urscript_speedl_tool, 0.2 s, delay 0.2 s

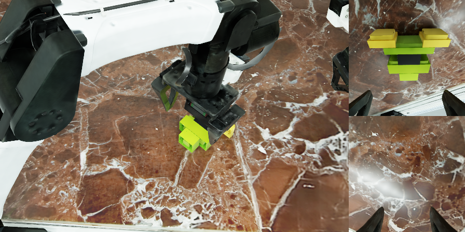R 293 591 387, -9 97 21, 89 -2 46, 66. L 29 635 328, -13 98 -18, 75 -2 -66, 93. Camera 711, 0 88 47, 100 0 0

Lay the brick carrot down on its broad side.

speedl(in_tool([0.000, 0.000, 0.000, 0.00, 0.00, 0.00]), a=5) # right
rq_move(74) # right
speedl(in_tool([0.006, 0.002, 0.005, 0.02, -0.03, 0.00]), a=5) # left
rq_move(2) # left
